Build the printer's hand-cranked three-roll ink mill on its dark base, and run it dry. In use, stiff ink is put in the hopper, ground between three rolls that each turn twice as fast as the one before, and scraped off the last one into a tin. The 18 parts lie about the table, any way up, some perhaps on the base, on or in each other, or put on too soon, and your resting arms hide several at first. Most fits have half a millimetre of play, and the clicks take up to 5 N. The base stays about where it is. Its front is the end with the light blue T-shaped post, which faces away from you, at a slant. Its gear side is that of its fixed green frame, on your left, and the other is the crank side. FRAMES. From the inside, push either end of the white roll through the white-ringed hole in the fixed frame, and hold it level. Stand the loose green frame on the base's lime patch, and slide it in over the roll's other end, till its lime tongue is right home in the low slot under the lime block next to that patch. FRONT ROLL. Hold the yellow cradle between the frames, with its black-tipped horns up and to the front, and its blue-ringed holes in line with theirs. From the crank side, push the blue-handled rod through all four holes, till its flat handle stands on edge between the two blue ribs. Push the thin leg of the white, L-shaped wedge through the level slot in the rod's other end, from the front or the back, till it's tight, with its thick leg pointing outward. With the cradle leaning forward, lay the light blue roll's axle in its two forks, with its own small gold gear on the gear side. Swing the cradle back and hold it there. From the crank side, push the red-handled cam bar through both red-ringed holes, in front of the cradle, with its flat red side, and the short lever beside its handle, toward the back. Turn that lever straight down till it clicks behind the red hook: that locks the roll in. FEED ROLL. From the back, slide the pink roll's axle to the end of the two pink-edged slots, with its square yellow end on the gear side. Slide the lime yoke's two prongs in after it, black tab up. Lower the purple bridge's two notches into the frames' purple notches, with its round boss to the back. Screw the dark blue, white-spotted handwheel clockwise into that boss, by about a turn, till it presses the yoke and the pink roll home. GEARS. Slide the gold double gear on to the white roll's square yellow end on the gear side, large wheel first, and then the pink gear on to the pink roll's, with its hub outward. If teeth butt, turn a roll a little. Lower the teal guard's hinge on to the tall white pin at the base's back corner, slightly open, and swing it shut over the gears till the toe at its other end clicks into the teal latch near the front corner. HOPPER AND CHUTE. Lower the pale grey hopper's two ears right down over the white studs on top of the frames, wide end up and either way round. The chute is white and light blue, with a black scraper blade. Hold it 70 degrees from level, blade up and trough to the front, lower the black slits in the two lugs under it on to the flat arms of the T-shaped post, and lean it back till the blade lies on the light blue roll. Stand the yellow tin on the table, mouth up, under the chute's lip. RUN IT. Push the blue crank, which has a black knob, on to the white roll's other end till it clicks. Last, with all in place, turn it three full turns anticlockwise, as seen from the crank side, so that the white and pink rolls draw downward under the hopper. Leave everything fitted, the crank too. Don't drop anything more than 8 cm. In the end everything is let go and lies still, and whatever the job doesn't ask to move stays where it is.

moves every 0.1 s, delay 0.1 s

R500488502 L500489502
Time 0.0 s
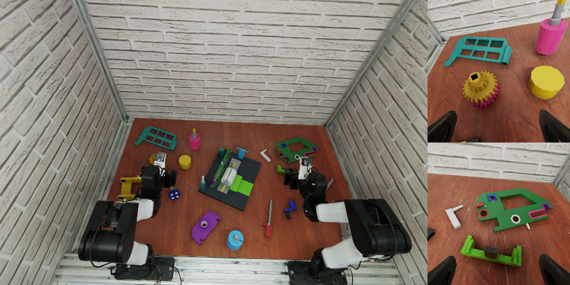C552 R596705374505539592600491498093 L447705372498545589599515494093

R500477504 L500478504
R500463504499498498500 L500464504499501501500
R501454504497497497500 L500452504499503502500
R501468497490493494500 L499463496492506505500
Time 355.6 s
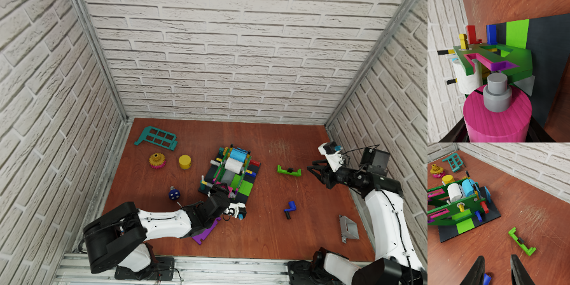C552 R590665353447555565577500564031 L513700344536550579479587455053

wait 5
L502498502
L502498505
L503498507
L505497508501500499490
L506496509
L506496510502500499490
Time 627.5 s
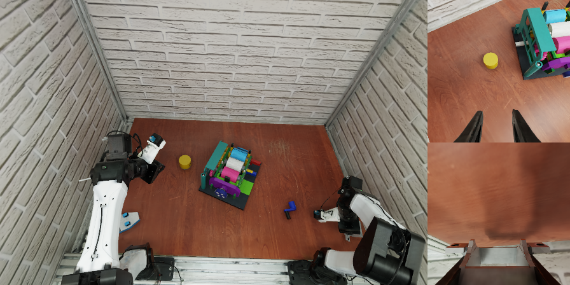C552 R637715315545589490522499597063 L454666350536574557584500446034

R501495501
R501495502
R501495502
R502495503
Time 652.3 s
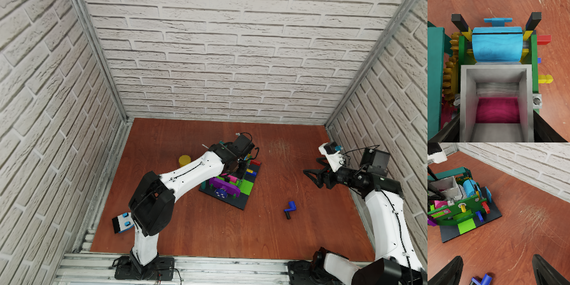C552 R590665353447554565578500563078 L523690364518588544591502458075

L494475487
L490456484500499501500
L489438483
L478432491501491497500
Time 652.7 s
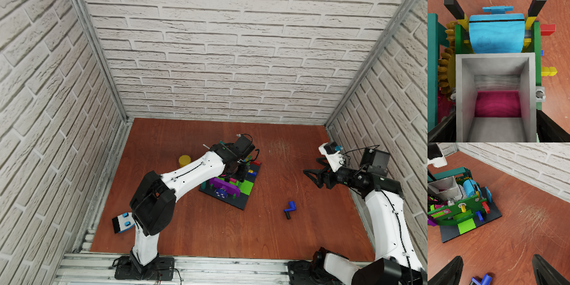C552 R590665353447554565578500563078 L522689361516590541590504457083

L464439497499483497500
L465460497498484500500
L459475501496481501500
L455483502496478502500
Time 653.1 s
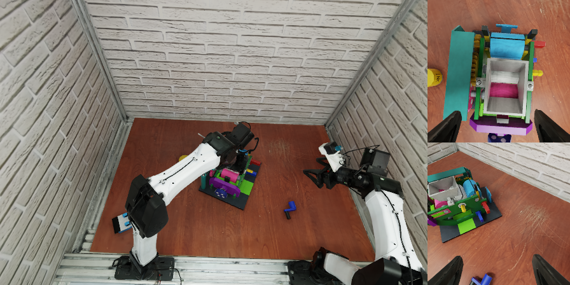C552 R590665353447554565578500563078 L517675361515589542594500467083

L450485504497475501500
L448485505498473500500
L449486502499472500500
L448488499499472500500
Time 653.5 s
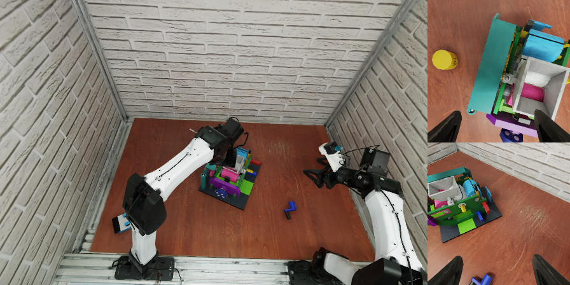C552 R590665353447554565578500563078 L506676364505592539599499489083

L447491495499472500500
L447493494499472501500
L447494492499472501500
L449494491500472501500
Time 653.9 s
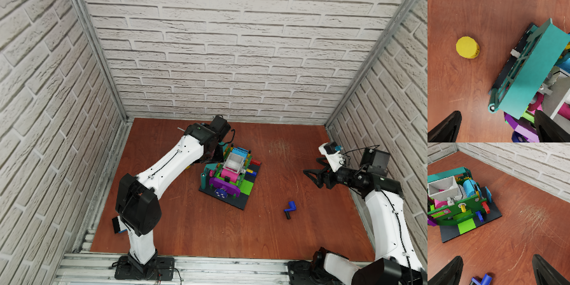C552 R590665353447554565578500563078 L493678365496593535599499515083

L449494489500471502500
L449494488501471502500
L450495486501471502500
L449496484501471503500
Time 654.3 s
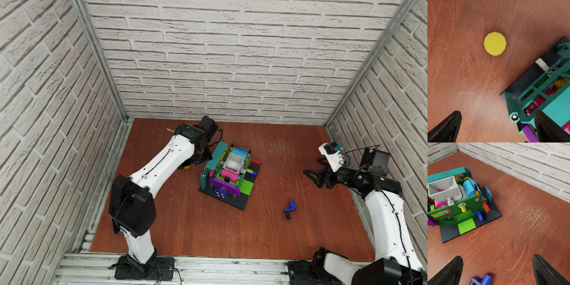C552 R590665353447554565578500563078 L480681364487594531591500541083

L450495483501472503500
L452496482501472503500
L452496479501472504500
L453496478502472504500
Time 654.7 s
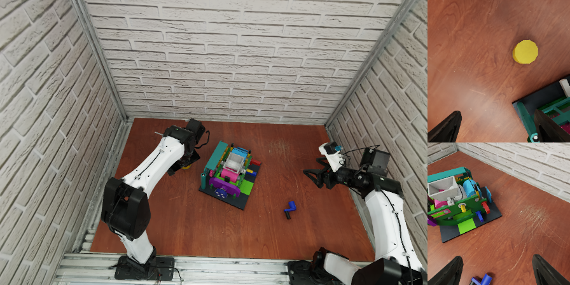C552 R590665353447554565578500563078 L467685361479595525577500564083

L454497476502472505500
L455497475502472505500
L456498474502472505500
L457498473502472505500
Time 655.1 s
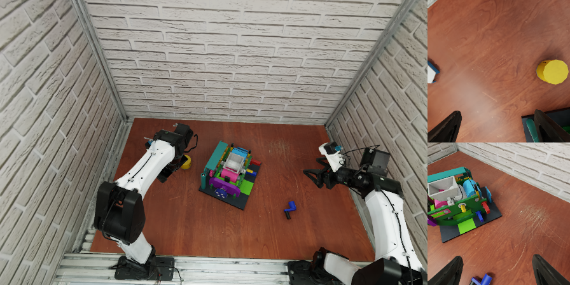C552 R590665353447554565578500563078 L456688356472594518557502582083

L459499472502472506500
L460499472502472507500
L462500471502472507500
L462501470502472507500
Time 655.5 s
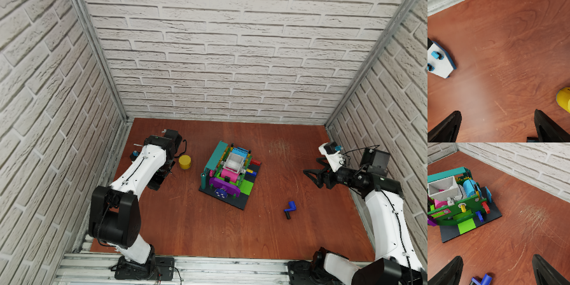C552 R590665353447554565578500563078 L445693350466594509533503594083

L464502468502473507500
L465502468503473508500
L467504467503473509500
L468506467503473509500
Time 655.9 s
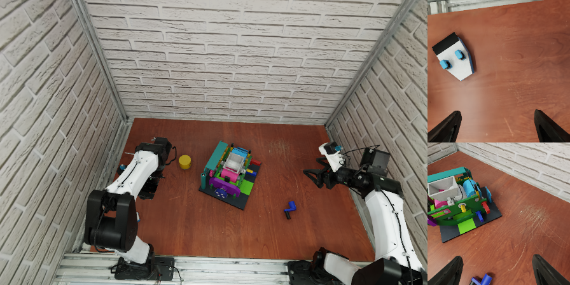C552 R590665353447554565578500563078 L436698341462592499507504600083

L470510467502473509500
L471513467502473509500
L479506476502481508500
L482507478502484508500
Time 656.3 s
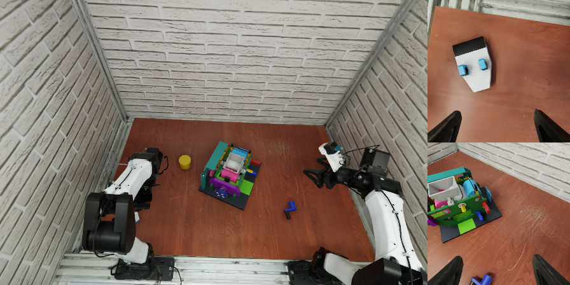C552 R590665353447554565578500563078 L428705332459590488481504598083

L485508481503486508500
L484511478502486508500
L485508480501487508500
L488500488501491507500
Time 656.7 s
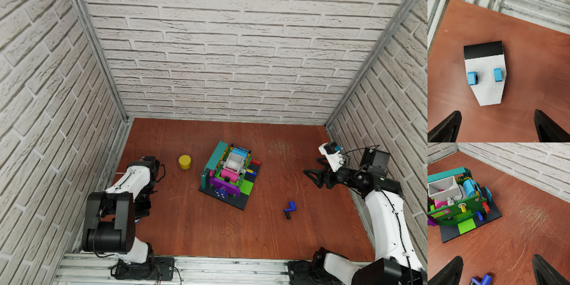C552 R590665353447554565578500563078 L425712326458589483467502594083

L489498490501493506500
L489499489499495505500
L489500486498495505500
L489499487498496505500
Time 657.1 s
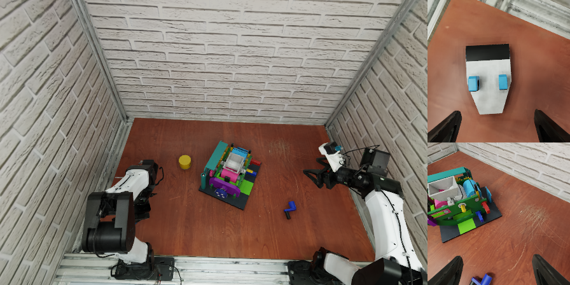C552 R590665353447554565578500563078 L424715325457589483461499592083

L490499488497496505500
L490498488497496505500
L490498487497497505500
L491498487496497505500
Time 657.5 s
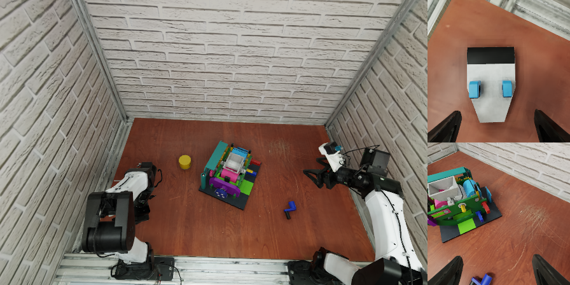C552 R590665353447554565578500563078 L423717324457589483458497591083

L492496488496498505500
L493493491496498504500
L493493490496499504500
L493492490496499504500
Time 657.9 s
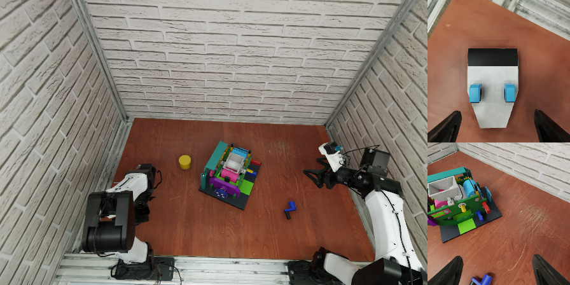C552 R590665353447554565578500563078 L422719323457589483456496590083

L493492490495499504500
L495493490495499503500
L497493491496500502500
L498495494
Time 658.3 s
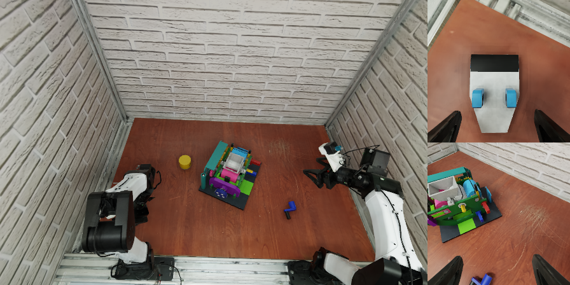C552 R590665353447554565578500563078 L421718321455587480456497590083

L499496498
L500497501
L500497502
L500498503
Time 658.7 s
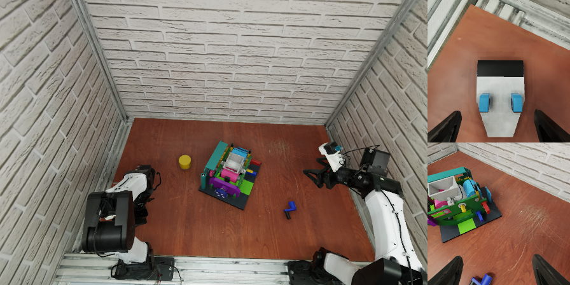C552 R590665353447554565578500563078 L420717320454586478456500590083

L500498504
L500500503
L500500502
hold
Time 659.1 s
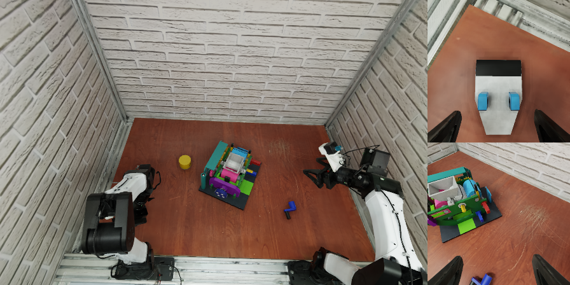C552 R590665353447554565578500563078 L420717320454586479456498590083

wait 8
L494510499
L488519496499500500500
L487523494
L490524492497501500500
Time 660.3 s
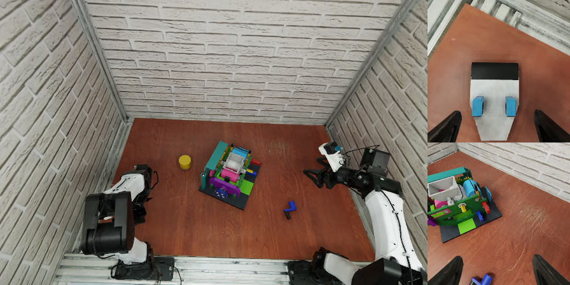C552 R590665353447554565578500563078 L419718321454587480455497589083

L494519495498502501500
L495516496
L497512496
L497508495
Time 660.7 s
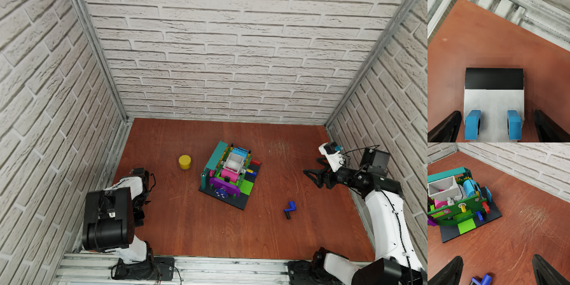C552 R590665353447554565578500563078 L416723320455587480455498589083

L498506495497501501500
L499505493496500501500
L499505493496500501500
L499505493497500501500
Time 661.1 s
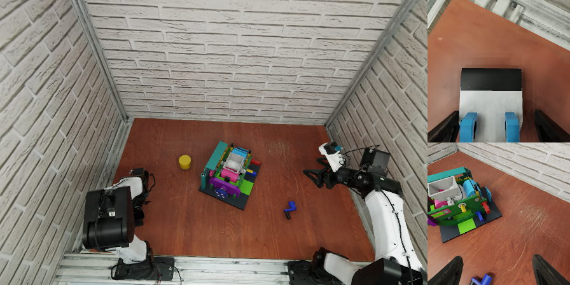C552 R590665353447554565578500563078 L416724320455587480456498590083

L499504494
L500503495
L500501498
hold
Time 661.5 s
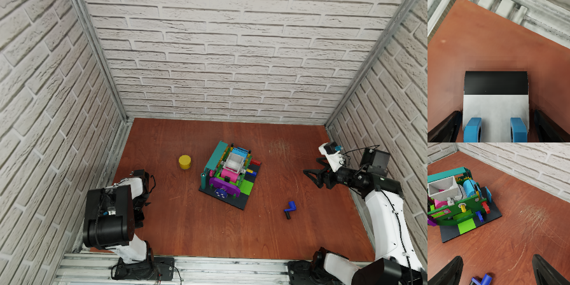C552 R590665353447554565578500563078 L416725319454586478456499590083

L500500499499500500469
L500500500500500500469
L500500500500500500483
L500500500500500500489
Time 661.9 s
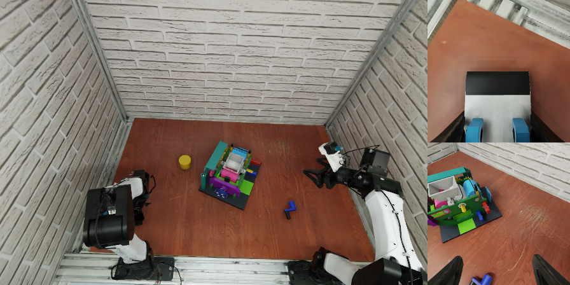C552 R590665353447554565578500563078 L416725318454586478456499590064

L500500500500500500489
L501500500500500499489
L501496500
L501492500
L500482500
L500472500
L500474502
L501482501
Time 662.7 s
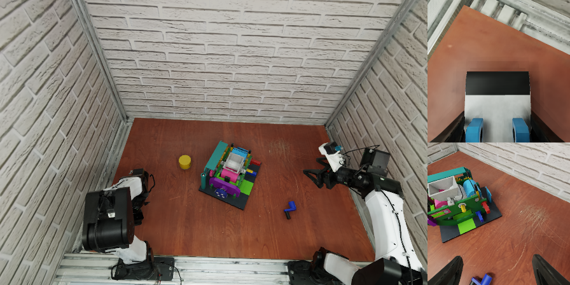C552 R590665353447554565578500563078 L415721318454586478456499590064

L502491498
L501494498
L501494500
L501495502
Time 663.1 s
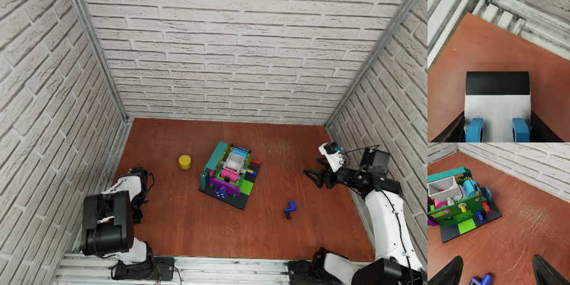C552 R590665353447554565578500563078 L415719318454586477456500590064

L501495502
L501496503
L501498502
hold
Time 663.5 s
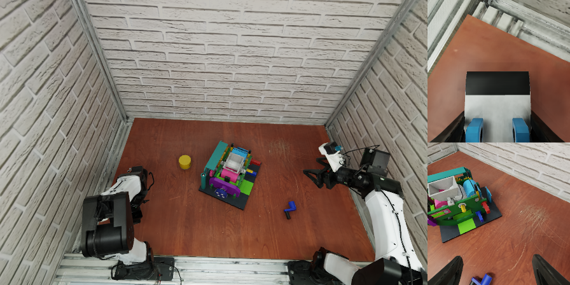C552 R590665353447554565578500563078 L415718318454586477456500590064

hold
hold
R499492498499498501500 L501489506501503500490
R498484497497497503500 L502478511502505500490
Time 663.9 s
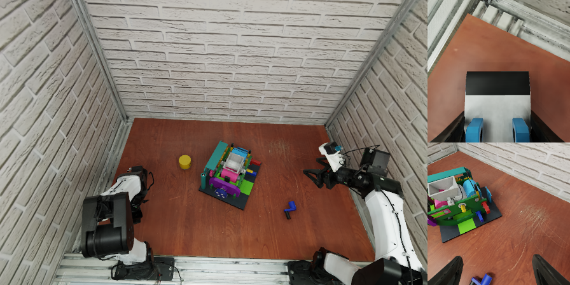C552 R590665353447554565578501563078 L416718318454586478456500590064

R489473501493495506460 L506475521504510500490
R480466506490493509460 L509479527505515499490
R480475505490494509475 L509489520502514499490
R474479503487493510495 L511491524502516499490
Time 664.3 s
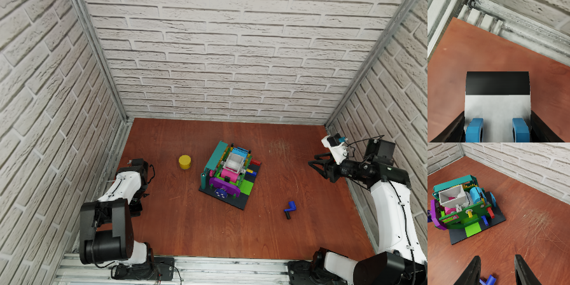C552 R588656355442554560575507566038 L417711325453587487464495593064

R470480502484494511500 L513490531504518499490
R474481503486495510500 L512491529505516499490
R472480503485495510500 L514490533506517500490
R469481501482495510500 L516489537508519500490
